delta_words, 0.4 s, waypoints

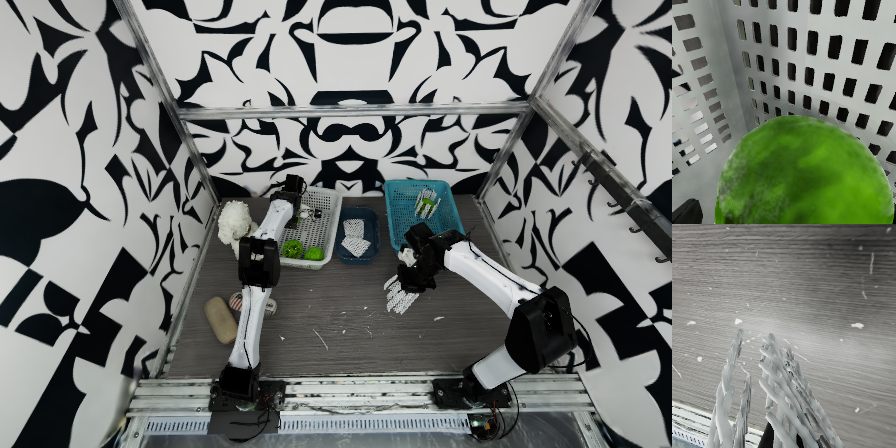R 196 782 377, -30 95 -5, 95 30 6, 11. L -187 850 748, -19 83 53, -13 51 -85, 90. Camera 907, 0 78 63, 100 0 0

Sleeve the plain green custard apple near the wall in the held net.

R right 17 up 30 near 4 ccw 5 tipleft 12 open 1 L left 1 down 9 near 2 tipnear 1 open 1
